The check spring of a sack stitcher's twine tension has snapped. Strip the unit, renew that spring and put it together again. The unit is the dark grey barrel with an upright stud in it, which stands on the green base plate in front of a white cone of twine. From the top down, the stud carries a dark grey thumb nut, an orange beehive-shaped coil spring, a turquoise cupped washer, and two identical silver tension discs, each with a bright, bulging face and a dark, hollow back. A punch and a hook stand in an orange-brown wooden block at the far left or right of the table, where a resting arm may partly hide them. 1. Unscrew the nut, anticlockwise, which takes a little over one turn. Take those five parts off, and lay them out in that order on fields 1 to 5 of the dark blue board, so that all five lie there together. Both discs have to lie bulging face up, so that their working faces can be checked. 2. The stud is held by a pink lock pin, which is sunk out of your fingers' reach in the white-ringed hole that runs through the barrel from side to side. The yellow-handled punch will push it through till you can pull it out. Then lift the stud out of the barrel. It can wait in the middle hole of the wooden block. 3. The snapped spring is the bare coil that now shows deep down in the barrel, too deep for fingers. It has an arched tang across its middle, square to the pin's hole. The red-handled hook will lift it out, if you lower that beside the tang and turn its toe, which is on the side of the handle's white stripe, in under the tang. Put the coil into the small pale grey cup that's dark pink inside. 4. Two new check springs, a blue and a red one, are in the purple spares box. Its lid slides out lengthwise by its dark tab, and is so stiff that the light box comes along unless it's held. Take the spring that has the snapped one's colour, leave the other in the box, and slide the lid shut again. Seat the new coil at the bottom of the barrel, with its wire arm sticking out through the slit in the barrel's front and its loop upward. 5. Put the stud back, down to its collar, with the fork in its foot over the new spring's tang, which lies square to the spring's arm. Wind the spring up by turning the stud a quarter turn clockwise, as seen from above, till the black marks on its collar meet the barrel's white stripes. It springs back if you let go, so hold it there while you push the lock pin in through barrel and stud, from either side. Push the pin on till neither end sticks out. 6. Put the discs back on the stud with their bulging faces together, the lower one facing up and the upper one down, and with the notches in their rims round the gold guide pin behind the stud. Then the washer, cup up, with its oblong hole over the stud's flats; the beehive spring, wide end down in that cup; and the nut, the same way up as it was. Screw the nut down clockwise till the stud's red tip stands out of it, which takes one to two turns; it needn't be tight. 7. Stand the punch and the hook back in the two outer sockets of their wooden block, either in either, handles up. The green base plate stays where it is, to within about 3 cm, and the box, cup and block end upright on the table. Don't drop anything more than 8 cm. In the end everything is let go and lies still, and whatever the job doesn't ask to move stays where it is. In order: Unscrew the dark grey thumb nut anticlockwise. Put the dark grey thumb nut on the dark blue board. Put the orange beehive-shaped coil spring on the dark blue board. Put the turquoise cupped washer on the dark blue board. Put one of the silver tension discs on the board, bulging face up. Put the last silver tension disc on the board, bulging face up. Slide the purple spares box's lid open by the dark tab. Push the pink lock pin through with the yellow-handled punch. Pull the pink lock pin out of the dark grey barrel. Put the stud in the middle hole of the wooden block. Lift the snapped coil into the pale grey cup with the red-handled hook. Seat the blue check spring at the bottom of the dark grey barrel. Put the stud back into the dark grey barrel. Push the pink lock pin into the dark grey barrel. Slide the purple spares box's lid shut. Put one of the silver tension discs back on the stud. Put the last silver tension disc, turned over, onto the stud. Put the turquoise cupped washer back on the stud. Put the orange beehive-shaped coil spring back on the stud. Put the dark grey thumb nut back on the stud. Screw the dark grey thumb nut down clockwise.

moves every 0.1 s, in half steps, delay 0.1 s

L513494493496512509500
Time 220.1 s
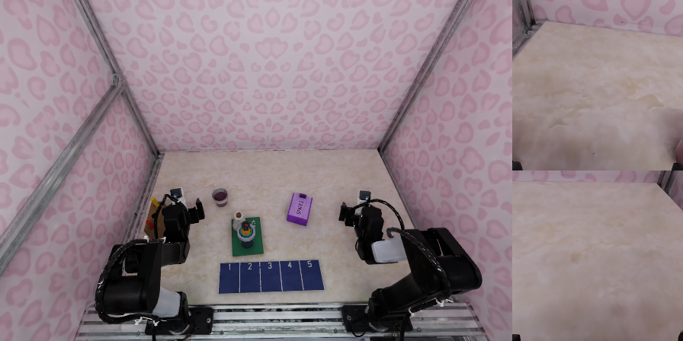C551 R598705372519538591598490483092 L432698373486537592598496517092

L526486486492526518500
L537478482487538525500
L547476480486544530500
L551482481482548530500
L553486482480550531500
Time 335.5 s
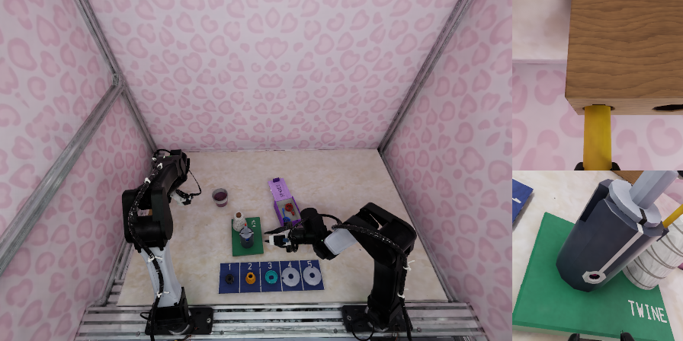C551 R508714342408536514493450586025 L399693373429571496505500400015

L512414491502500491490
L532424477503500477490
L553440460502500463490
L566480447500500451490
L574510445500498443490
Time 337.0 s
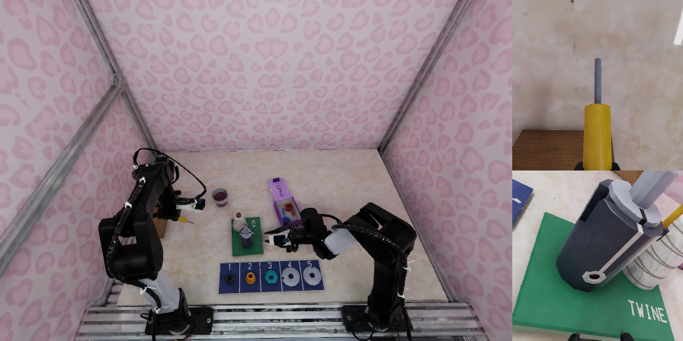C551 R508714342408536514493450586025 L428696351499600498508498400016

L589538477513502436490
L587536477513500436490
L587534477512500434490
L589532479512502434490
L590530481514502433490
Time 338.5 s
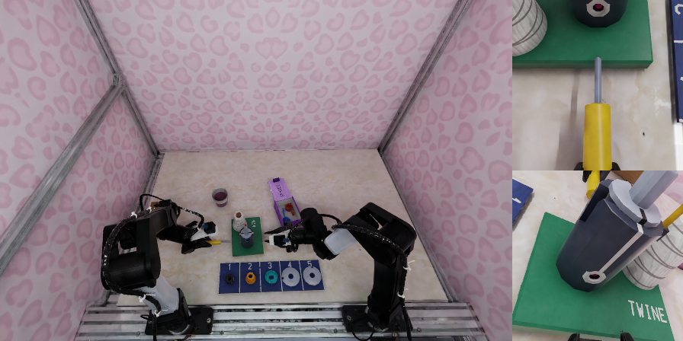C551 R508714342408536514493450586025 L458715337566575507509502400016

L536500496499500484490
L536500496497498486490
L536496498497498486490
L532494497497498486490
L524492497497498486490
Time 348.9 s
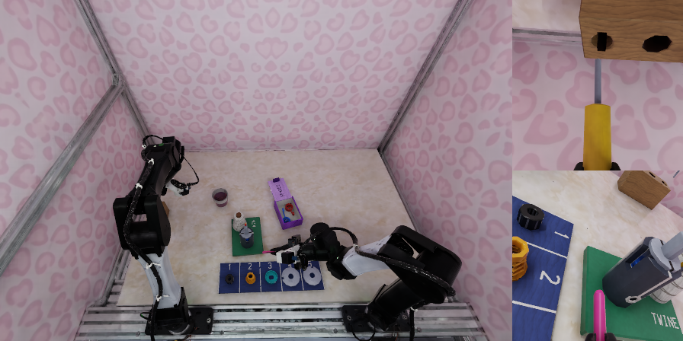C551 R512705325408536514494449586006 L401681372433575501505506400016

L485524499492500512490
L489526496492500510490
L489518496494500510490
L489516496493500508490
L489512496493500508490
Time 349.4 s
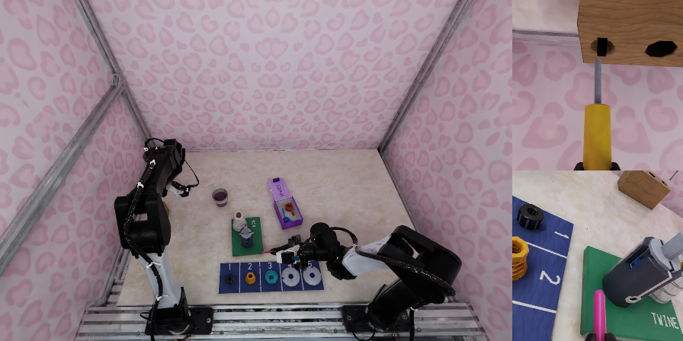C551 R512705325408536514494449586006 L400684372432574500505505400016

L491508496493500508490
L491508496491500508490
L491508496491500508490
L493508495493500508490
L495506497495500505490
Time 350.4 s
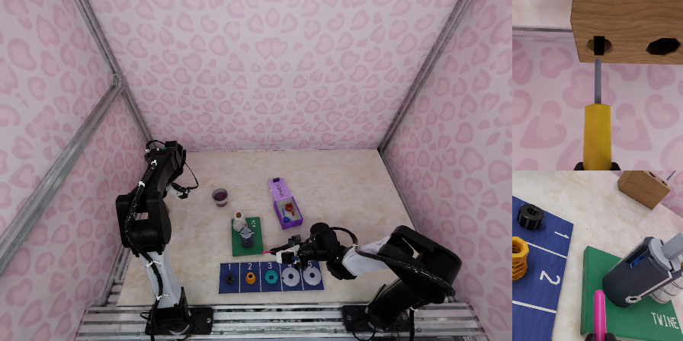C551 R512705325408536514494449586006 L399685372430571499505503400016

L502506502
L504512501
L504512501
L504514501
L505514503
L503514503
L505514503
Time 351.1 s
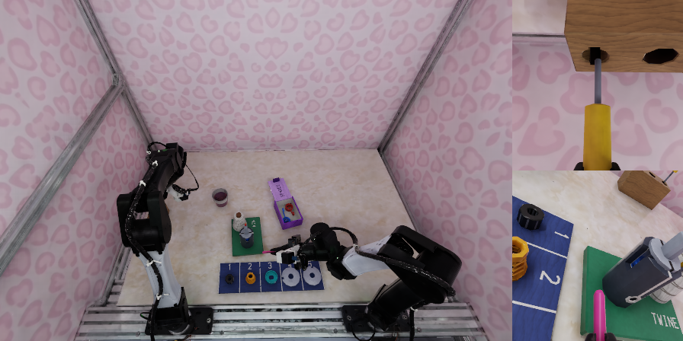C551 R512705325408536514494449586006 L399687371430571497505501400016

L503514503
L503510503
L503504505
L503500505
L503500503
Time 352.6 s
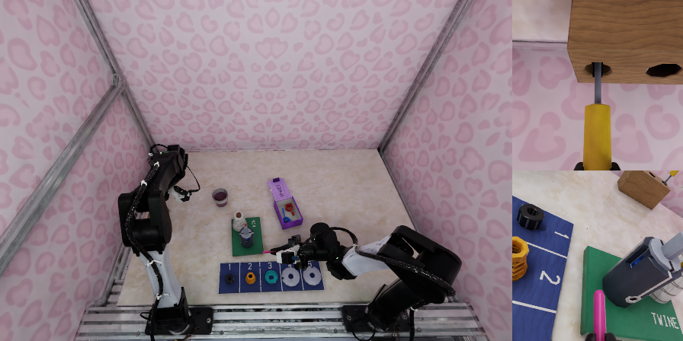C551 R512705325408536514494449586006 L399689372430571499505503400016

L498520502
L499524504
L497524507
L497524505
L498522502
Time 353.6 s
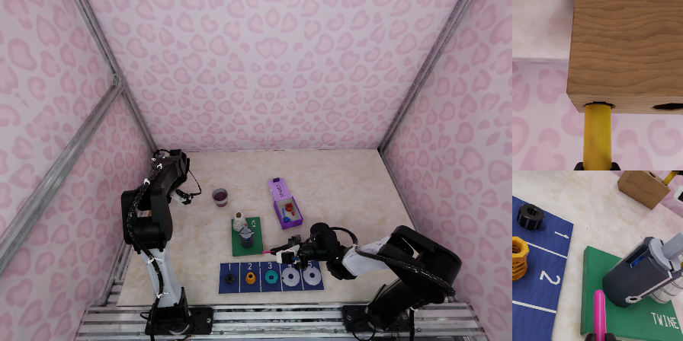C551 R512705325408536514494449586006 L399696372430571498505502400016

L498516498
L500512500
L498504502
hold
hold
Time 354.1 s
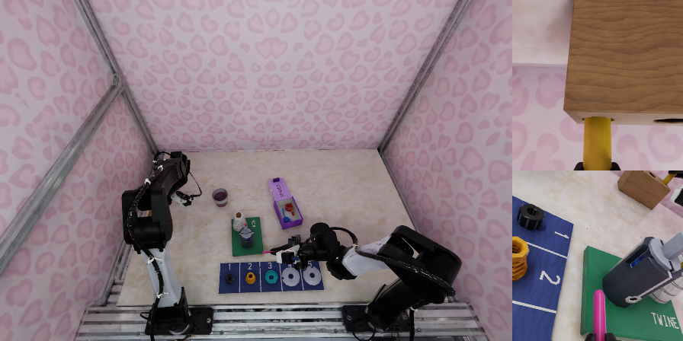C551 R512705325408536514494449586006 L399698372429571498505502400016

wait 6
L502502500500500498518
L502502500500500498518
L502502500500500498514
hold
hold
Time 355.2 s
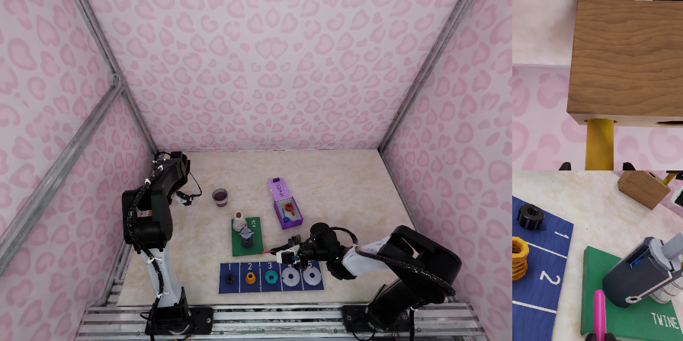C551 R512705325408536514494449586006 L399698373430571499505503400032

hold
L518482498
L534464499
L552452495500500498500
L564446494501500496500
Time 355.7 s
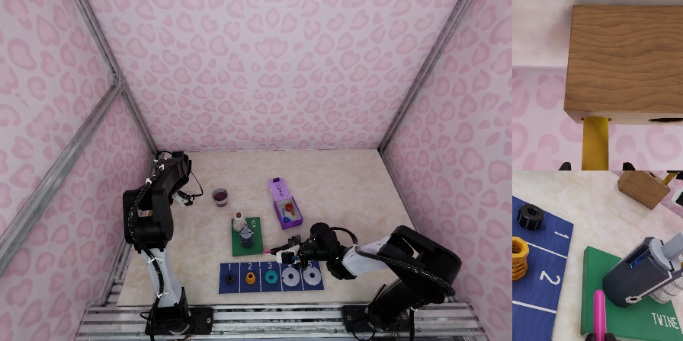C551 R512705325408536514494449586006 L403695373430571499504502400032

L573456476499498488500
L577462461500496482500
L571464458502494481500
L575456457506494478500
L579452456509494476500
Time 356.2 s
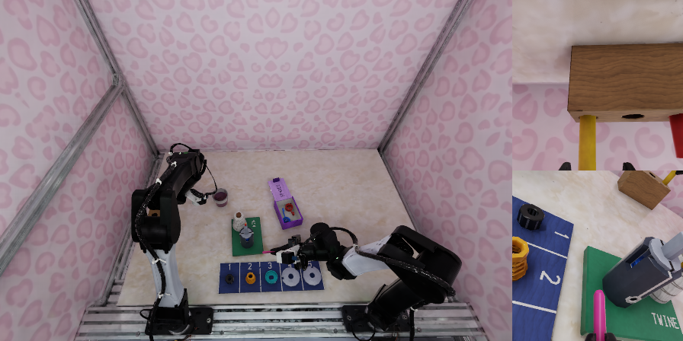C551 R512705325408536514494449586006 L418693369437577497503499400032

L584452455509494474500
L562458464508494480500
L561460462506494480506
L567462461506494478506
L581456458507496476500
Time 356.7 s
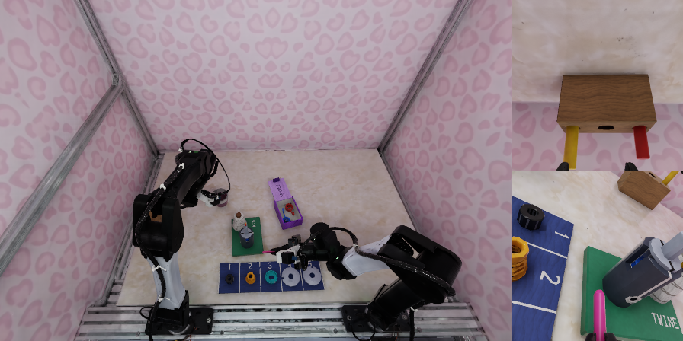C551 R512705325408536514494449586006 L431690364446584498504500400036

L565458468508496480500
L564456466509494477500
L566458463509494476500
L577456459509494474500
L562458466507496478500
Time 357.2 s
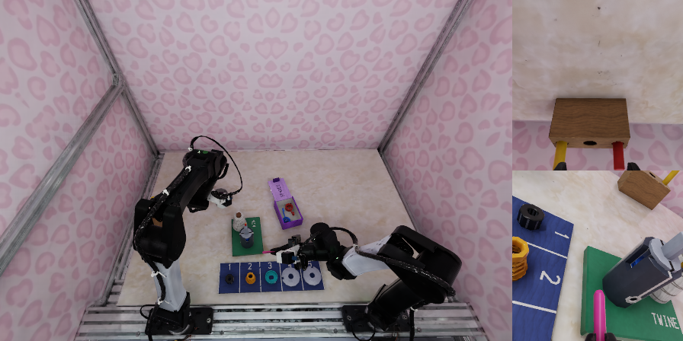C551 R512705325408536514494449586006 L445687358457590499505502400038

L566460465505496476500
L570460464505494474500
L579456460506494472500
L564458466507496478500
L566458463507494476500
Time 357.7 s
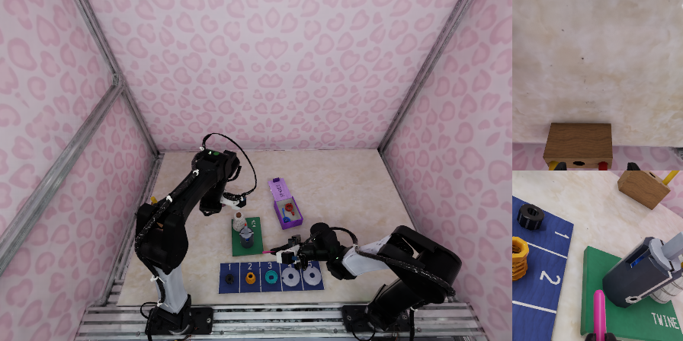C551 R512705325408536514494449586006 L460684353469595500504502400038

L568458463507494474500
L579456460506494470500
L563458468507496474500
L564458466505494474500
L566458465505494474500
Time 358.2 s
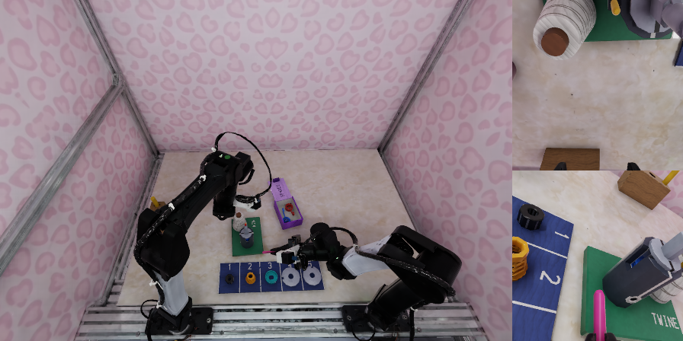C551 R512705325408536514494449586006 L473681348481598501505502400038

L570458466505494474500
L567458467503496475500
L553464470501494477500
L542472475502494481500
L534478478501494484500
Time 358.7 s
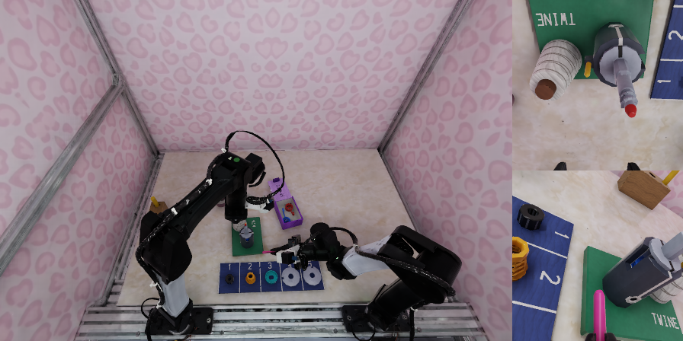C551 R512705325408536514494449586006 L483679344490600500507501400038

L531478481503496485500
L528480486503496487500
L526480488503498487500
L526480488503498487500
L525482491503498487500
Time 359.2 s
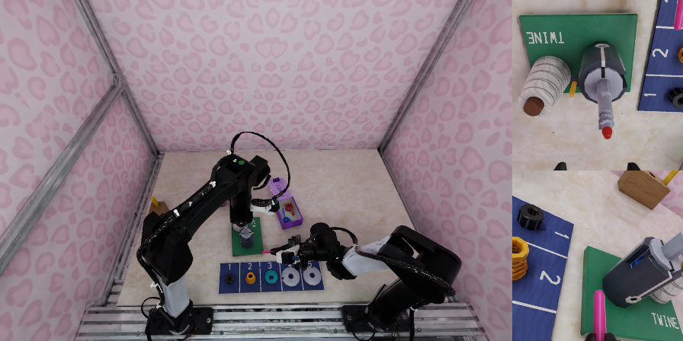C551 R512705325408536514494449586006 L488679341494600498508499400038

L523482493505498487500
L520482496506498489500
L514482497504498491500
L509482496504498491500
L507482496504498491500
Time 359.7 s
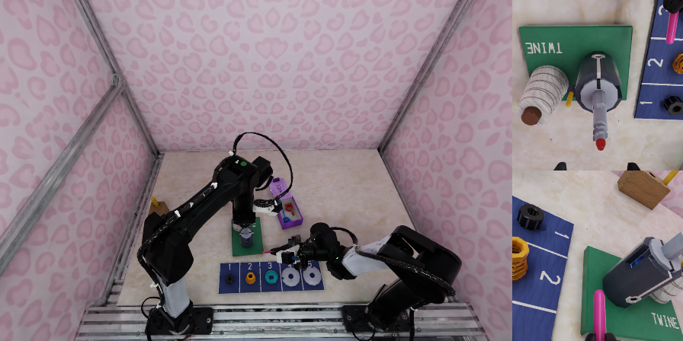C551 R512705325408536514494449586006 L490679340496600498508499400038

L507482496505500493500
L507482496505500493500
L505482497505500493500
L503484497505500493500
L502488500
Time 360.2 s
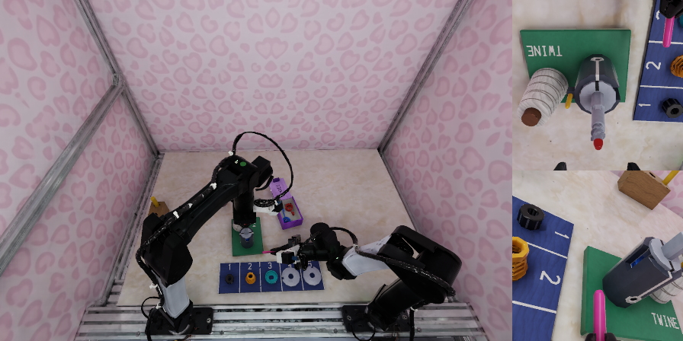C551 R512705325408536514494449586006 L491678340499600500509500400038

L502496500
hold
L500504502
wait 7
L501524504
L502544510500498502500
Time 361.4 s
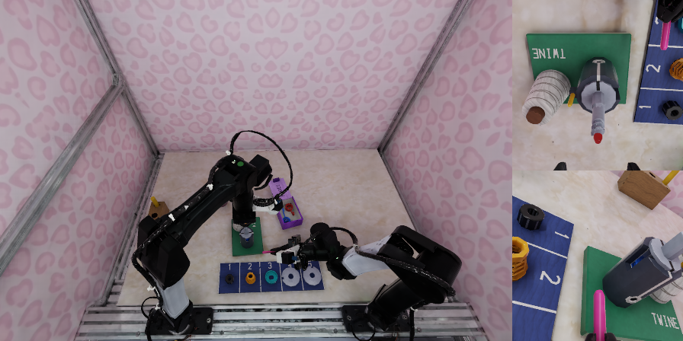C551 R512705325408536514494449586006 L491677340501600501509501400038

L500560508
L502562510
L503560512
L505552513
L505540513505498497500
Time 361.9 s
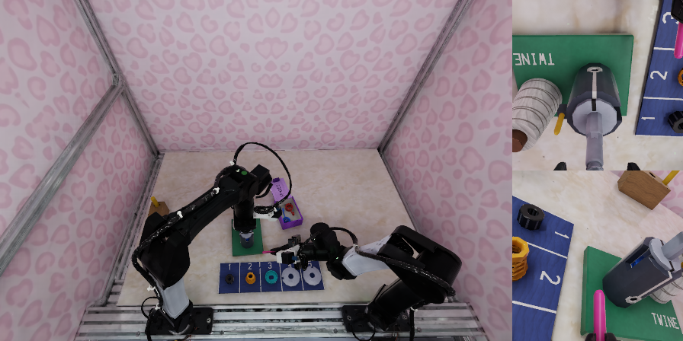C551 R512705325408536514494449586006 L491689339499600498509499400038

L504532511505500497500
L502528508
L499524506
L499520504
L499512504
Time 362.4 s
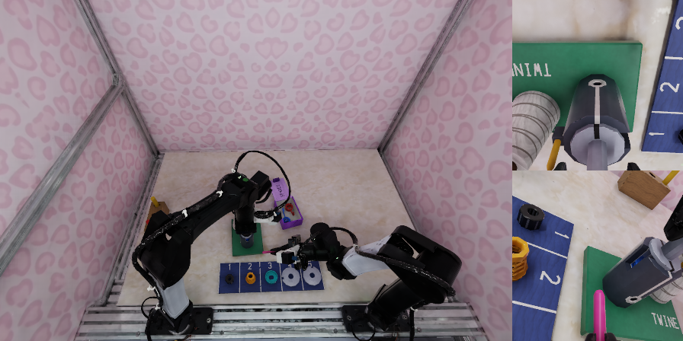C551 R512705325408536514494449586006 L491695340500600500509500400038

L498514502
L496514501500500502500
L496516499
L496512499
L494510499
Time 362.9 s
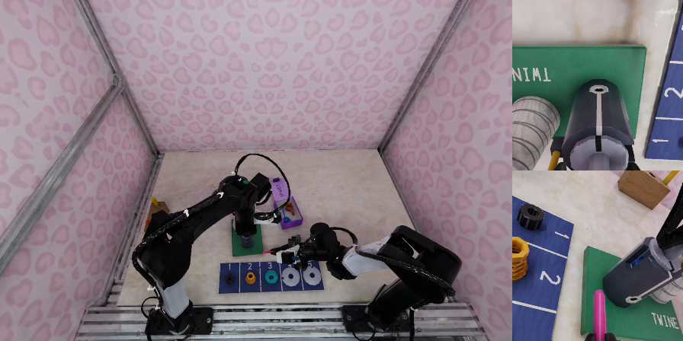C551 R512705325408536514494449586006 L491697340500600500509500400038

L494506499
L494506499
L494504499
L494504499
L496502499
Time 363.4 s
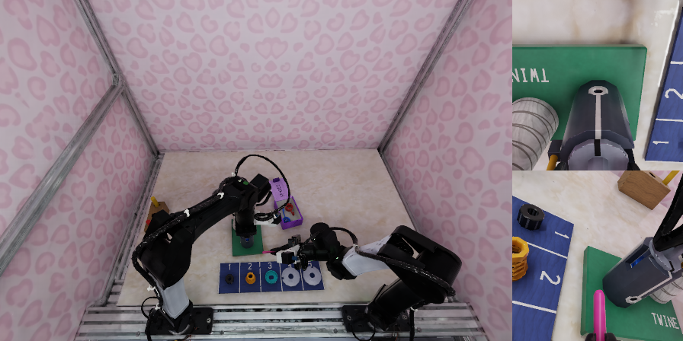C551 R512705325408536514494449586006 L491698340500600500509500400038

L496502499
hold
hold
hold
hold
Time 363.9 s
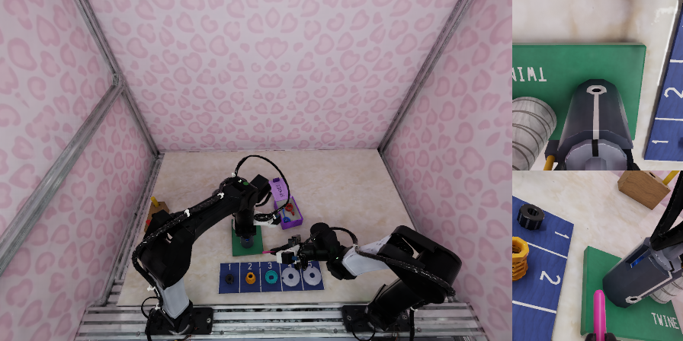C551 R512705325408536514494449586006 L491699340499600500509500400038

L500500502500500500462
L500500502500500500462
L500500500500500500485
L500500500500500500488
L500500500500500500488
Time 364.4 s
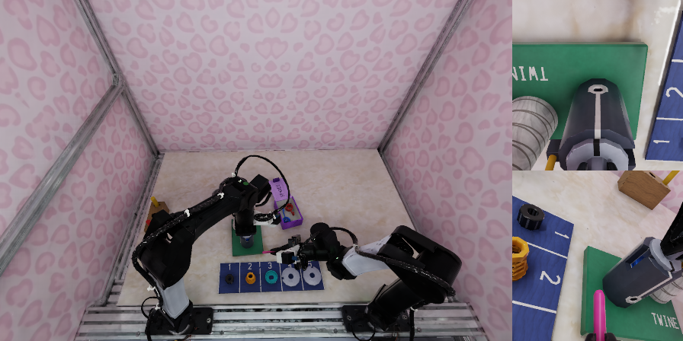C551 R512705325408536514494449586006 L491698340499600500509500400012

L500500500500500500488
L499488496
L497476495498500500490
L495462495
L495448495
L496438493
L496434493498500500490
L497430495
L497430495
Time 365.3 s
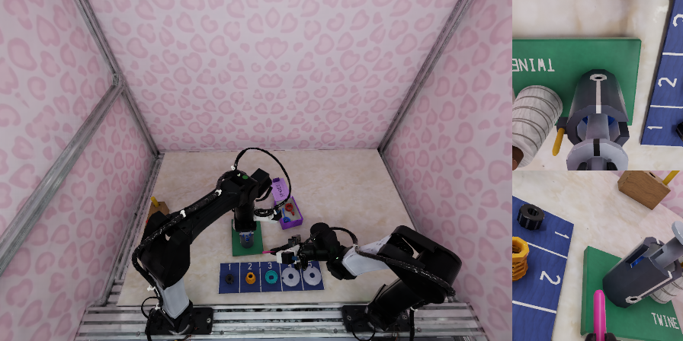C551 R512705325408536514494449586006 L491691340499600500509500400012

L496434493
L494440493498500500490
L473436498500500500490
L453432502502500500490
L428446507
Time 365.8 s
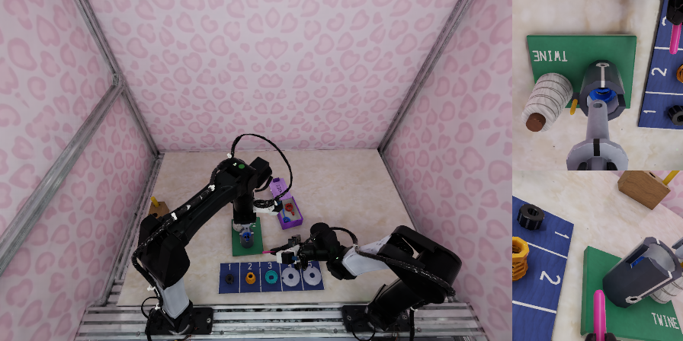C551 R512705325408536514494449586006 L490678341500600501510501400012

L412458511
L406466510504506499490
L435478502502508500490
L437490501500510502490
L431496505500510502490
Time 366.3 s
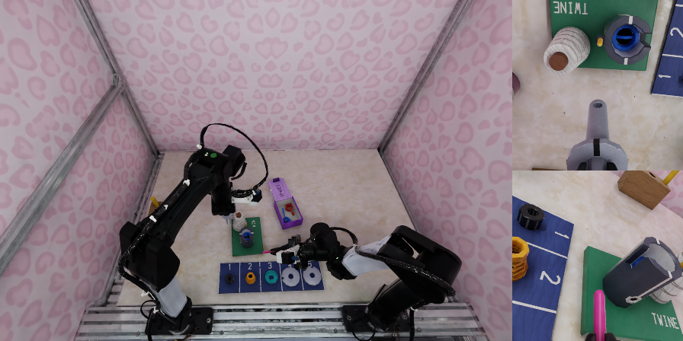C551 R512705325408536514494449586006 L474673345500600503512503401012

L418498508500510502490
L428494509502508500490
L433492512504510499490
L431494513504510499490
L420496517504510499490
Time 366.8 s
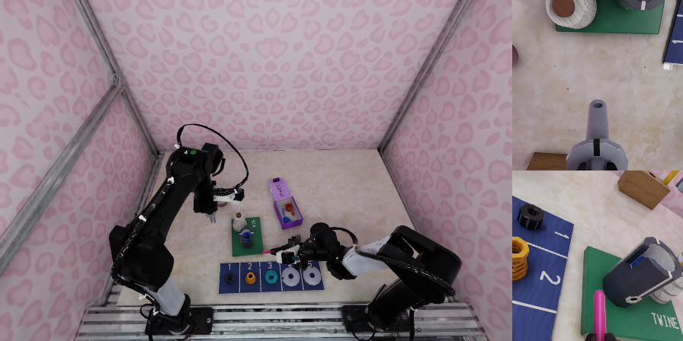C551 R512705325408536514494449586006 L459674348499600501511501401012

L435494514504508499490
L437494514504510499490
L434494514504512501490
L422496519504510501490
L434496518504508501490
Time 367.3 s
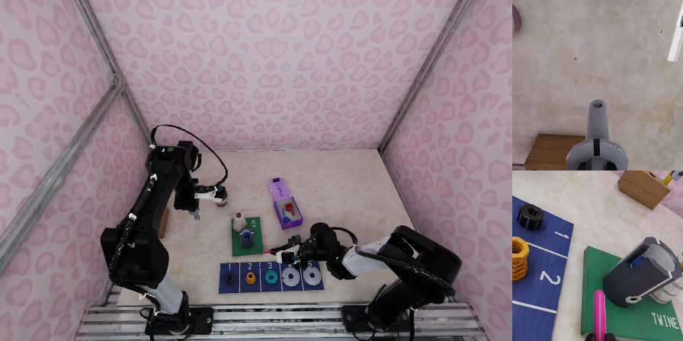C551 R512705325408536514494449586006 L443675350499600501511501401012

L435498520502510502490
L432500525502512500490
L418500530502510500490
L434498525502508500490
L438498526504510499490
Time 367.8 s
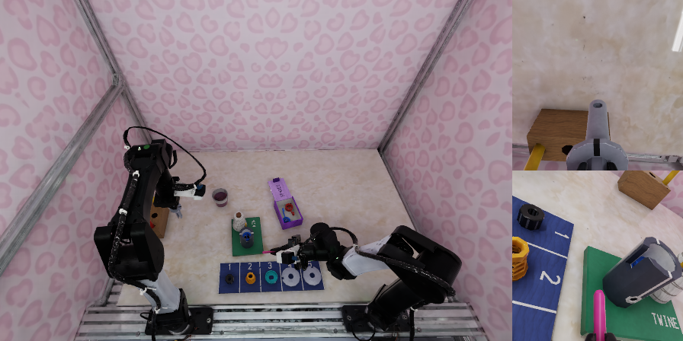C551 R512705325408536514494449586006 L428676353498600501511501401012

L434496527502510500490
L422498529502510500490
L433500523502508500490
L436506516500510500490
L442508517500510500490
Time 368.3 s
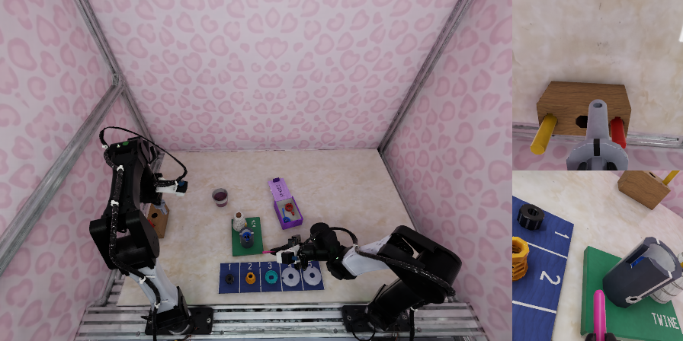C551 R512705325408536514494449586006 L415677357498600501509501400012

L439510521500508500490
L447510518
L460514515500506498490
L472516512500506500490
L476516511
